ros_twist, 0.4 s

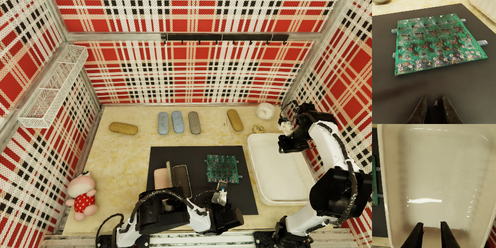R 314 -361 174, 16 2 -99, 9 -100 0, 20. L 189 -87 16, 84 -24 -49, -29 -96 -1, 19. Camera -128 80 895, 64 -3 -77, -2 -100 1

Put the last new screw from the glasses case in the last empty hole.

right_twist: {linear: {x: 0.000, y: 0.000, z: 0.000}, angular: {x: 0.00, y: 0.00, z: 0.00}}
right_gripper: {position: 0.020}
left_twist: {linear: {x: 0.001, y: 0.000, z: 0.003}, angular: {x: -0.01, y: -0.01, z: 0.00}}
left_gripper: {position: 0.015}
